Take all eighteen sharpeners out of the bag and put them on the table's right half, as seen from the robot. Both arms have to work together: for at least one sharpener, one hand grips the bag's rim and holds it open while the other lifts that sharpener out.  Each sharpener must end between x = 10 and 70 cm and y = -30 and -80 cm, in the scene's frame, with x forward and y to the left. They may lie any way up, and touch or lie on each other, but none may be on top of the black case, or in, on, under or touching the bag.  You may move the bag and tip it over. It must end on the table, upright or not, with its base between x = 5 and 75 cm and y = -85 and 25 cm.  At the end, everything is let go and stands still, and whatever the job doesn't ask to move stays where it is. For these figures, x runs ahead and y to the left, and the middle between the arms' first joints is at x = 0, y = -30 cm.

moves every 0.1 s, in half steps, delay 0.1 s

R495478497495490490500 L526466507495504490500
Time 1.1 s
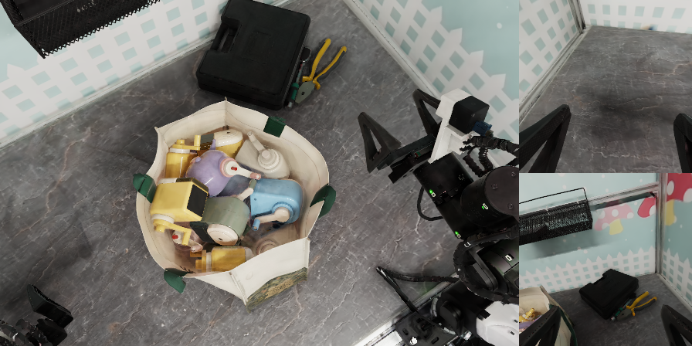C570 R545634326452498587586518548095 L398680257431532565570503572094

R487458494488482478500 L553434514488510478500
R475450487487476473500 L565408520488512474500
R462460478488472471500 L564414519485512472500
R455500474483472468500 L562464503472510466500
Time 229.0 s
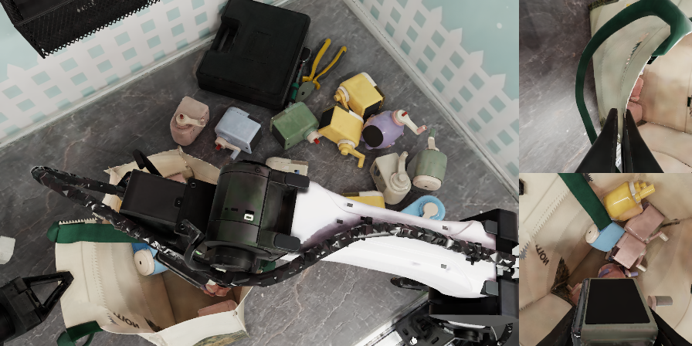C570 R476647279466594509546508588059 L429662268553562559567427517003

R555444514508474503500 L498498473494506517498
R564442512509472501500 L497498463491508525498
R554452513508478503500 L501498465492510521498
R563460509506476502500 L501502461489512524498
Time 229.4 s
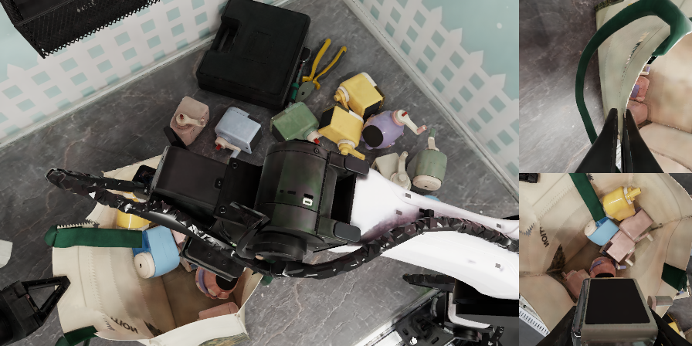C570 R485636280463592509533505594059 L429661265547567557573434518003

R572472505507474500500 L502504456488512526498
R584482501508470495500 L500504451486514529498
R567494502506476494500 L502506456487512525498
R563514497505474492500 L503510469489512517498
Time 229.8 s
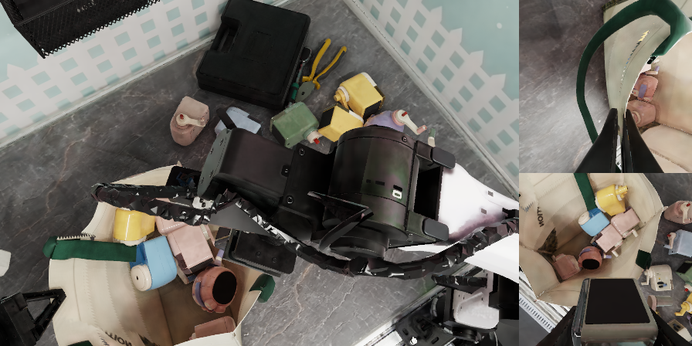C570 R497629279460591508521500598059 L428660260540575553580443519003

R566536497503474488500 L503512481492510509498
R577548494504472486500 L501514487494508506498
R555532499503478492500 L503512488493508503498
R546534498503476495500 L505512489493508503498
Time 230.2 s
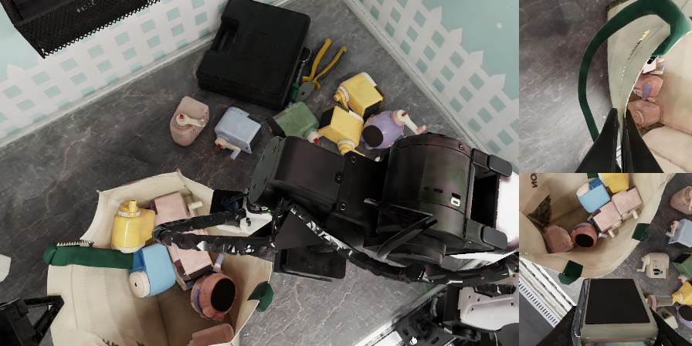C570 R508633277466594506510497599059 L428660259538576552582446518003

R544546497504474493500 L505512489494508501498
R556566493504472486500 L505510492494506501498
R540552497504478490500 L503510495
R534552498503480492500 L504508498
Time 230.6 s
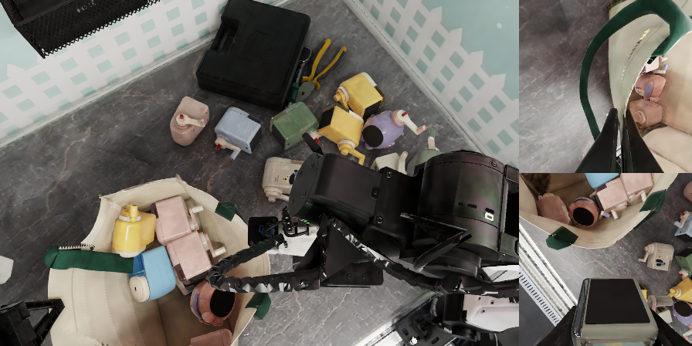C570 R518639275470595504497495600059 L428660258538578550584448517003

R534562498504478490500 L503508499
R543578496504476486500 L502508501
R533562500504480490500 L502508501
R525564502504480490500 L502506501
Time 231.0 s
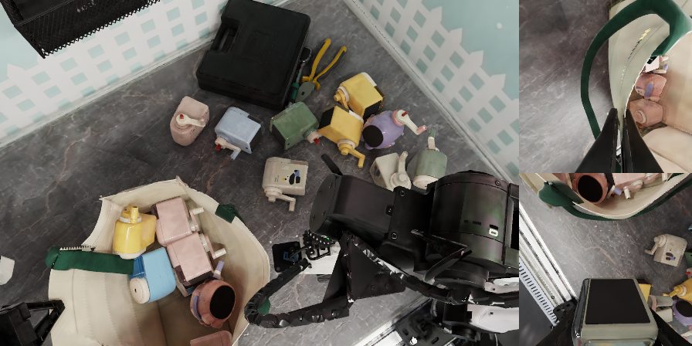C570 R526648273476597503486493599059 L429660258538578549584448517003

R522572502505478489500 L500506500
R531588500506476483500 L500506500
R522572502505480484500 L500506500
R517572506506480487500 L500506500
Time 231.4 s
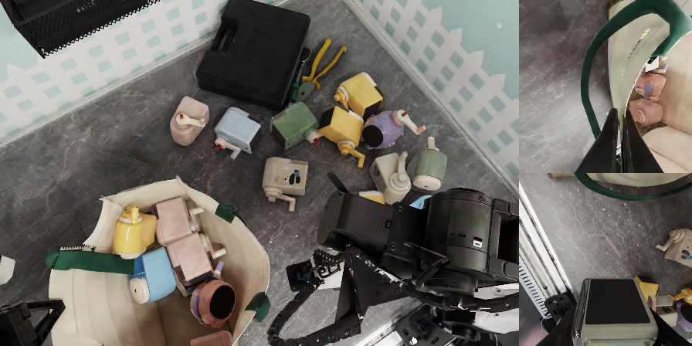C570 R532658271482598502475493597059 L429660258539578549584448517003

R513578506507476485500 L500506500
R519596500506474480500 L500506500
R515576502503478483500 L500506500
R510578504503480483500 L500506500
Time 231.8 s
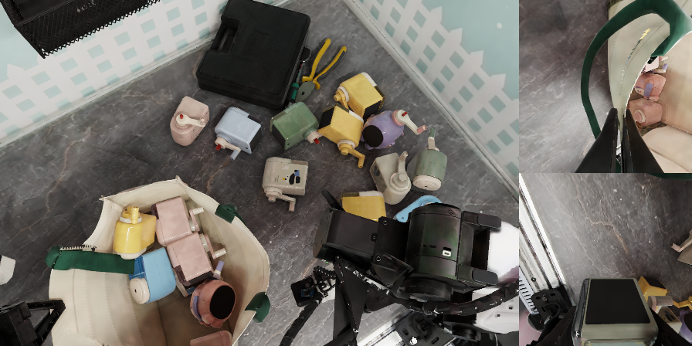C570 R535670270490599502462494592059 L429661258539578549584448517003

R506586506505478482500 L500506500
R510604504503476476500 L500506500
R510588504502480478500 L500504500
R507576507503484483500 L498504499
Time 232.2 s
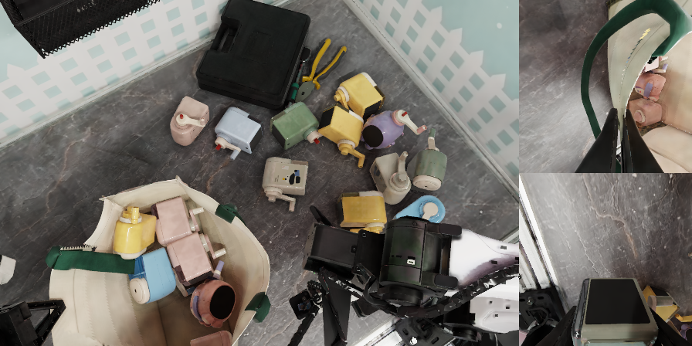C570 R536682270497600503452496588059 L429661258539578549584448517003

R505566508503488488500 L498504499
R508566505501490487500 L498504499
R511562505500492486500
R512554503499494487500
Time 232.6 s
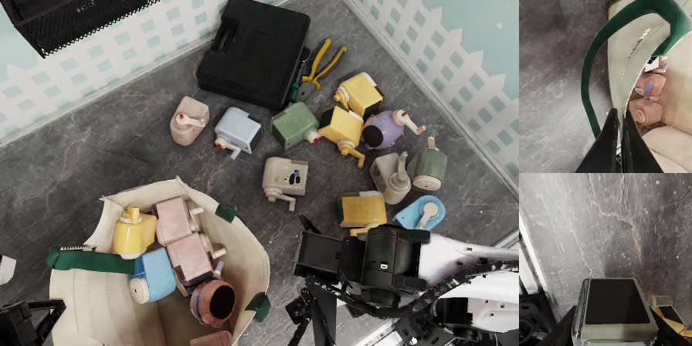C570 R535688271499600505448496585059 L429661258539578549584448517003

R514546504500494488500
R517542503500496488500
R518542502500498488500
R521542501499500487500
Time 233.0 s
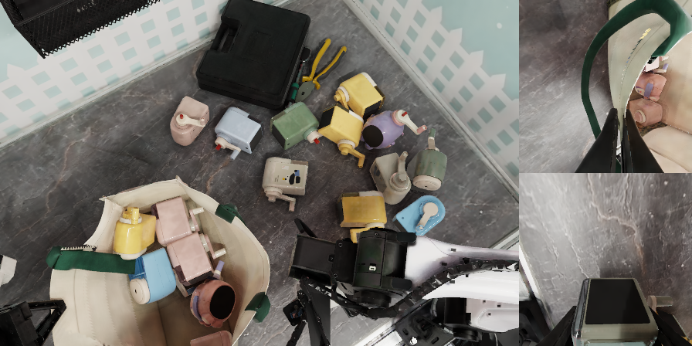C570 R534692271499600505446495584059 L429661258539578549584448517003

R523542501498500489500
R522536502498500489500
R523532501498500489500
R521528501498500489500
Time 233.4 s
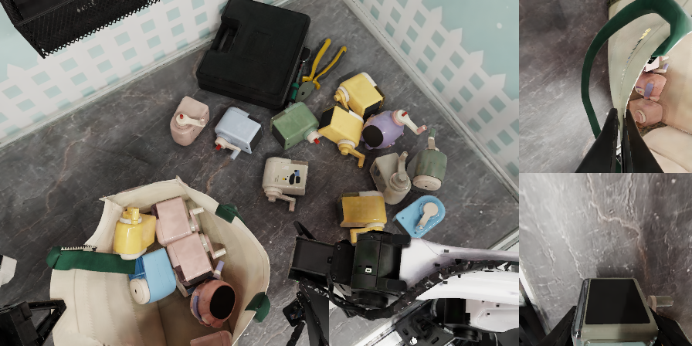C570 R534695271499600506445495584059 L429661258539578549584448517003

R523528501499500487518
R526526500497500486518
R526526500497500486512
R526526500497500486500
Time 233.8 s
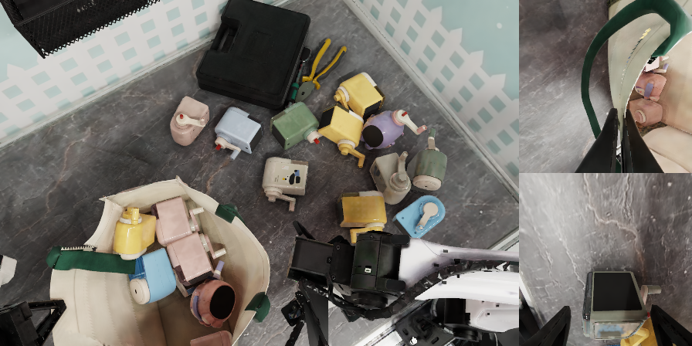C570 R533695271498600506445494584075 L429661258539578549584448517003

R529526499497502486500
R526522500499502487500
R516512501498500492500
R507504500
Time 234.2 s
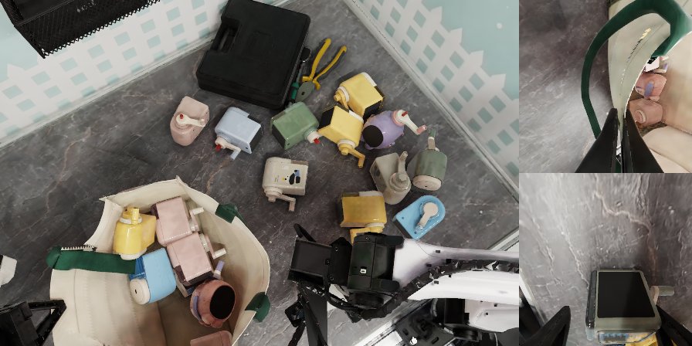C570 R536698271503600506445497583076 L429661258539578549584448517003

R504502500
R504500500
hold
hold
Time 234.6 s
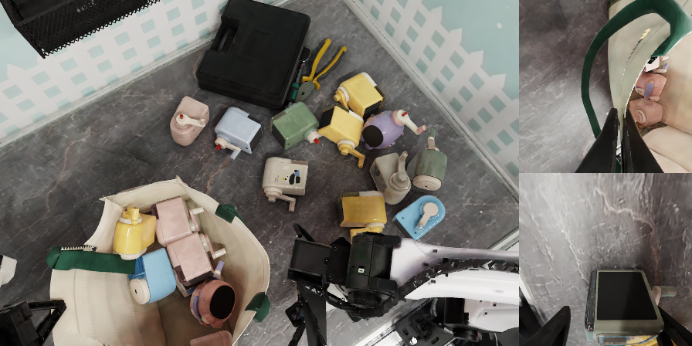C570 R536698271504600506444498583076 L429661258539578549584448517003

hold
hold
hold
hold
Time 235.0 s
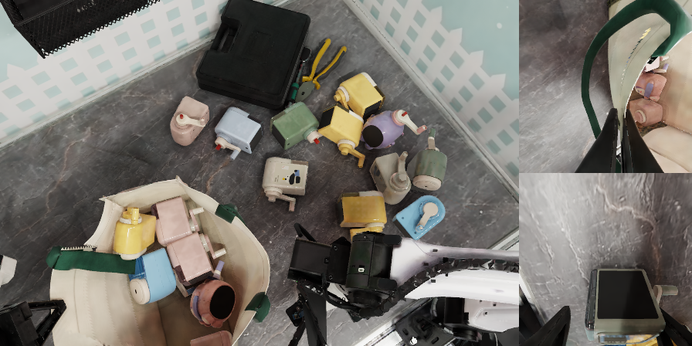C570 R537698271505600505444498583076 L429661258539578549584448517003

hold
hold
R497454498
R496408495501498503500
R488366497504486512500
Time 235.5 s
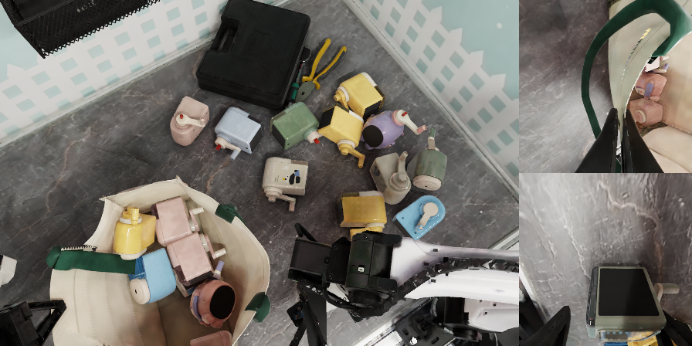C570 R537696271506600505444499583076 L429661258539578549584448517003

R483346497507476519500
R482352495510468518500
R477360495511464512500
R459372498514462511500
